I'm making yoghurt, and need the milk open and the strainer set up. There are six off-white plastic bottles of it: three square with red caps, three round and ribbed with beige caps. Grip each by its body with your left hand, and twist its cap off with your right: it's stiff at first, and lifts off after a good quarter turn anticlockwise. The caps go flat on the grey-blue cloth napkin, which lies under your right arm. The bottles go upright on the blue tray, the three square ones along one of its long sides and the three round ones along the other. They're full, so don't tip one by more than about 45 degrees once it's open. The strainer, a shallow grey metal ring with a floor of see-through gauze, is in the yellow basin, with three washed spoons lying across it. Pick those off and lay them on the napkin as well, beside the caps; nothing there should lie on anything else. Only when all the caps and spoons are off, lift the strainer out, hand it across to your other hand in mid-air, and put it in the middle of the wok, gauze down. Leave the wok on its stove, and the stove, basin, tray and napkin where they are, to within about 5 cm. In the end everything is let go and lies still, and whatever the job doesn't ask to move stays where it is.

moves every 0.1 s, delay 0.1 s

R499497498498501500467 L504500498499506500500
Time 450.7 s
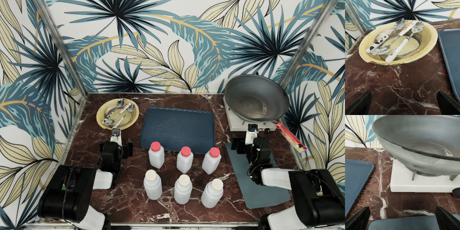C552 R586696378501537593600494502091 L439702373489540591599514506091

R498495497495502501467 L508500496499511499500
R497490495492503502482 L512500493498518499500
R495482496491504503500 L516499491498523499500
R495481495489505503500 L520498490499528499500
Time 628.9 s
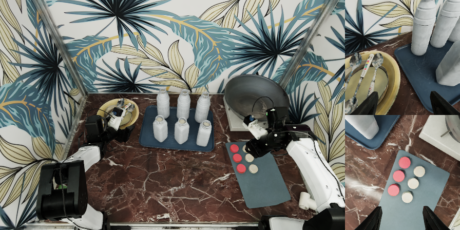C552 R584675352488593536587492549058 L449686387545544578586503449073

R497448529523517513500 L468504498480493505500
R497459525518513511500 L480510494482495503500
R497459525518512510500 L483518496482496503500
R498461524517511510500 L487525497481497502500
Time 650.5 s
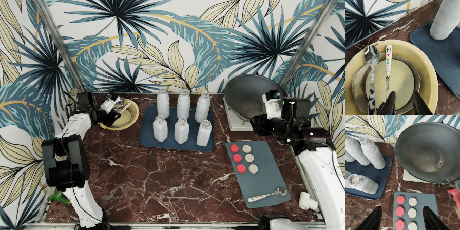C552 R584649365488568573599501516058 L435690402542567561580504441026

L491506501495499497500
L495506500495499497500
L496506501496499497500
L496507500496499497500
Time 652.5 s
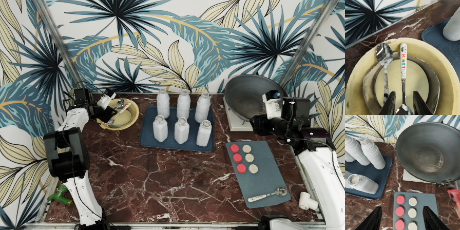C552 R584649365488568573599501516058 L430693409542568560582500443026

L502501498
hold
L501497500
L501497501
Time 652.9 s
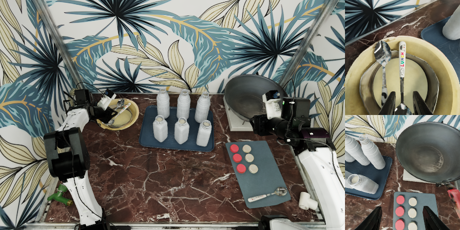C552 R584649365488568573599501516058 L430694408542569559582498443026

L500496501
L500497501
L500497501
L503502505
L505508510
L507515514
L507521516
L508526517
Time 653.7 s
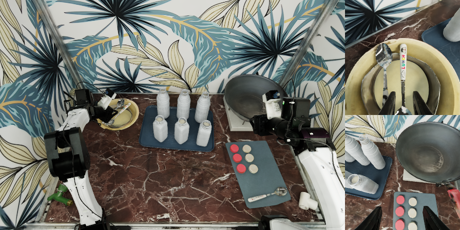C552 R584649365488568573599501516058 L431694410542567560582499443026

L504521513
L501516513
L500511514
L500512514
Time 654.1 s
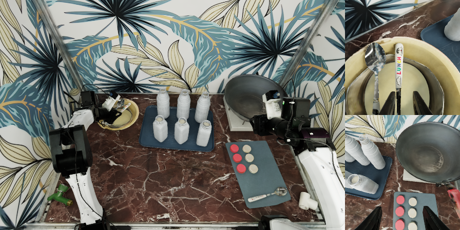C552 R584649365488568573599501516058 L433699411544568559582497442026

L500514514
L500514514
L499512515501498502500
L499511514501498502500
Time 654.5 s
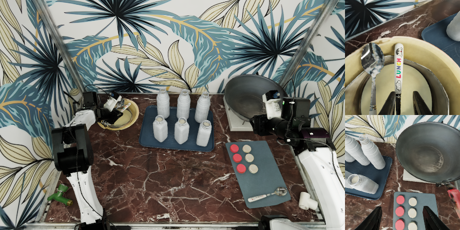C552 R584649365488568573599501516058 L435702413544568559582497442026

L498509513501498503500
L497507511501498503500
L497505510501499503500
L496505510501499503500
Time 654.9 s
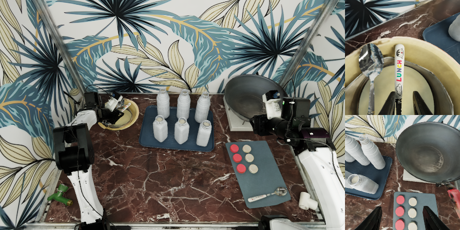C552 R584649365488568573599501516058 L435703414544567559582497442026

L496505509
L496506508
L497507506
L499505504
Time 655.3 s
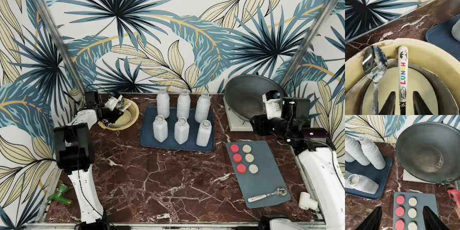C552 R584649365488568573599501516058 L434704415543568560582498443026

L499501503
L500498502
L500498501
hold
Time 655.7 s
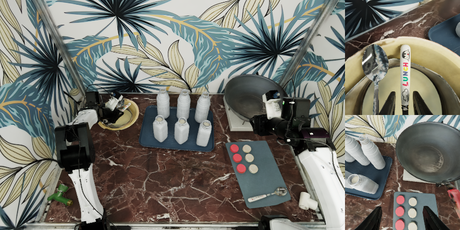C552 R584649365488568573599501516058 L434705416542568560582499443026

hold
hold
L501500498500500499474
L503500497500500499474
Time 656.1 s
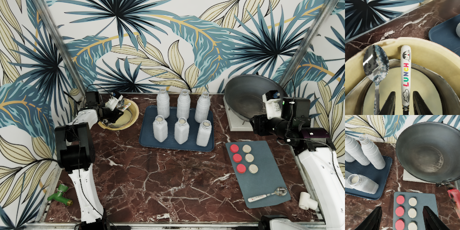C552 R584649365488568573599501516058 L434704416542568560583500444018

L503499497500500499490
L503498497500500499491
L502490496500500499491
L502480496501500499491
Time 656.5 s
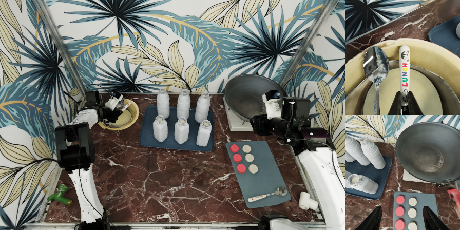C552 R584649365488568573599501516058 L434704417542568560582500443010

L503466494502501499491
L503452491504501499491
L507445481505502499491
L510443472506504499491
L514456460504505499491
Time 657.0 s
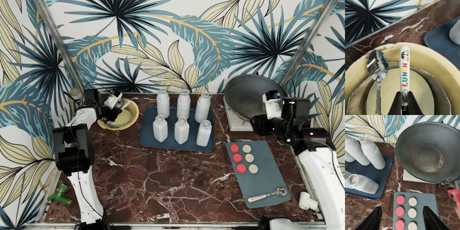C552 R584649365488568573599501516058 L435697414541567561582501443010

L517474451500507498491
L519488448498507498491
L519493448498508498491
L519492448499508498491
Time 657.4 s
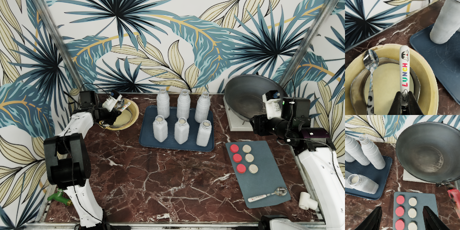C552 R584649365488568573599501516058 L438690402543567561580502440010

L519489449501508498491
L520488450501508498491
L520490450501508498491
L521492450501508498491
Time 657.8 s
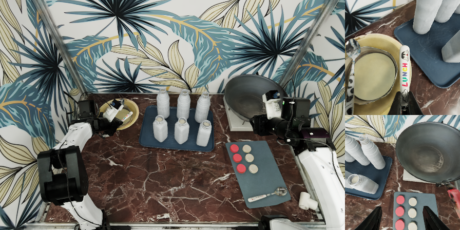C552 R584649365488568573599501516058 L442689388546567558577502436010

L523494449500509497491
L526495450500509497491
L529495452500509497491
L532497454500509497491
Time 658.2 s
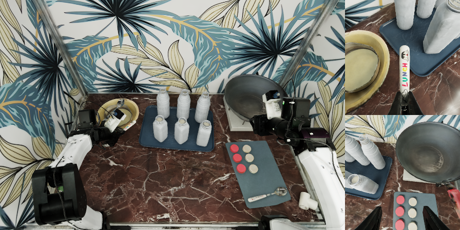C552 R584649365488568573599501516058 L448688374549567555573502432010

L534498456500508497491
L536499459500508497491
L538500461499507497491
L536500466499505497491
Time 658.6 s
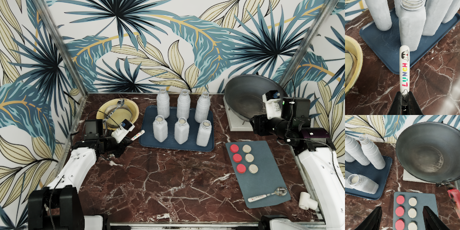C552 R584649365488568573599501516058 L459688362555566551566503425010

L536501470499503498491
L535502473499502498491
L534502476500501498491
L534502479500500498491
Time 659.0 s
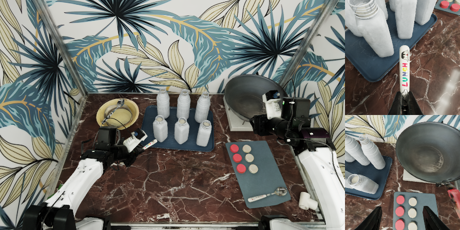C552 R584649365488568573599501516058 L473688352560566545559501419010

L535502482500499498491
L535501484501499498491
L535501487501498498491
L535500489501498498491
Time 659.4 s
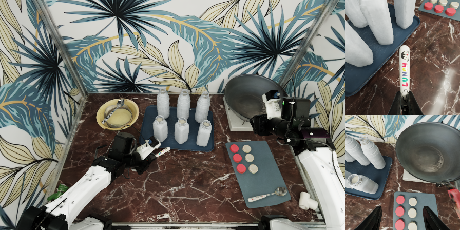C552 R584649365488568573599501516058 L486690345563566540553501415010

L535500490501498498491
L536502492501497498491
L537504494500497499491
L538502496501497498491
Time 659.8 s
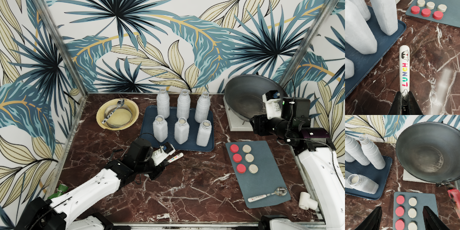C552 R584649365488568573599501516058 L500691339565566537549500413010

L539498499502497497491
L542492502503497496491
L544488504504498495491
L545489504504498495491
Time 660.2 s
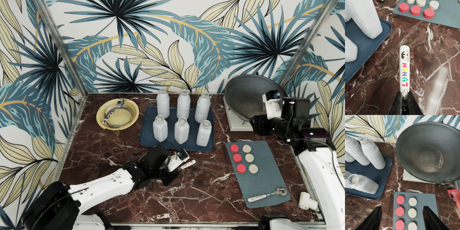C552 R584649365488568573599501516058 L513695335565568534546500411010

L544491503503498495491
L544492502503498495491
L544491502502499495491
L545491502502499496491
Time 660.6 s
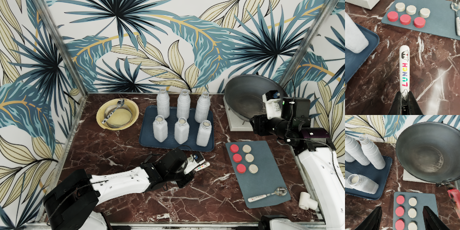C552 R584649365488568573599501516058 L527696333567567532543500410010

L545491503502499496491
L545493502502499496491
L544495501502500496491
L544496500501500496491
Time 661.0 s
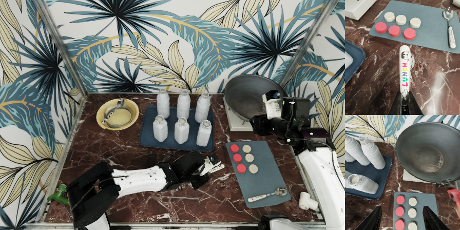C552 R584649365488568573599501516058 L544697331569567529539500408010

L545496500501500496491
L545495500501500496491
L545496499501500497491
L544498498501501498491
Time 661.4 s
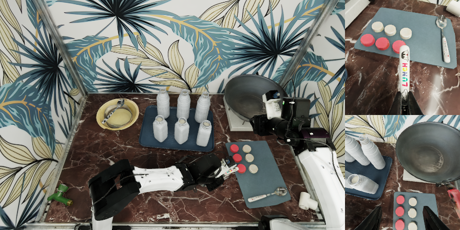C552 R584649365488568573599501516058 L557697330571565527536500407010

L543501498
L540506497499501501491
L539509496499501502491
L538511496
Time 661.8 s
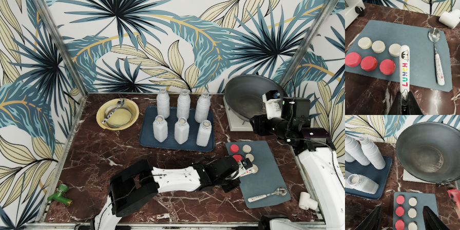C552 R584649365488568573599501516058 L573698329573563526533500405010

L538512495499501502491
L538513495499501502491
L537513495498501503491
L537515496498501503491
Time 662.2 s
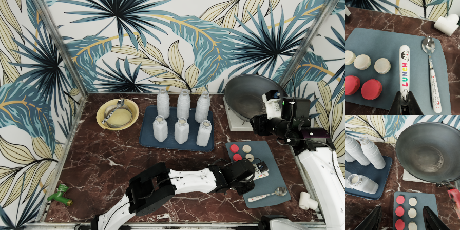C552 R584649365488568573599501516058 L589702327574563523529501404010

L536516495498501504491
L521514496499501504491
L517516496498500504491
L515515497498500504491
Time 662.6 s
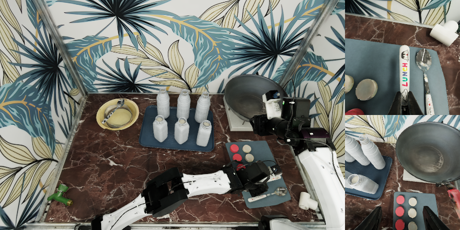C552 R584649365488568573599501516058 L599705325574564520526500404010

L521512499
L513511498
L505516497499500503491
L502517498499500503491
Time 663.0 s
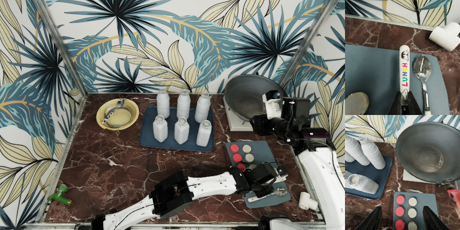C552 R584649365488568573599501516058 L605707325574564520525500403010

L504515501
L504513501
L503512501
L503510501
